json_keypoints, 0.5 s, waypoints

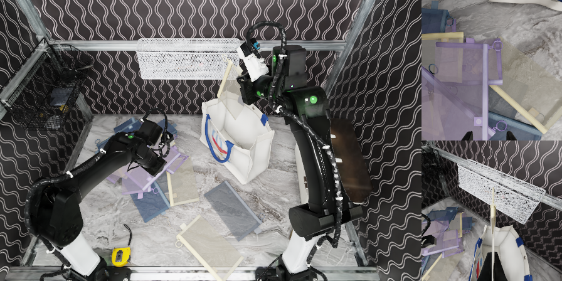R 426 -142 473, 79 49 -37, 56 -82 12, 2. L 356 146 132, 32 -9 -94, -59 -79 -13, 40. Camera -129 -55 885, 63 0 -78, 0 -100 0
{"right": {"points": [331.0, -199.9, 517.6, 419.8, -132.5, 471.9, 432.3, -150.7, 474.6]}, "left": {"points": [317.7, 156.7, 245.0, 337.9, 122.7, 127.8, 373.4, 170.1, 135.3]}}

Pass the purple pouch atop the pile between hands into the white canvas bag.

{"right": {"points": [336.2, -198.8, 518.5, 427.3, -133.5, 474.4, 438.2, -150.0, 477.0]}, "left": {"points": [335.0, 170.4, 236.6, 342.1, 143.7, 116.0, 378.3, 190.8, 122.5]}}
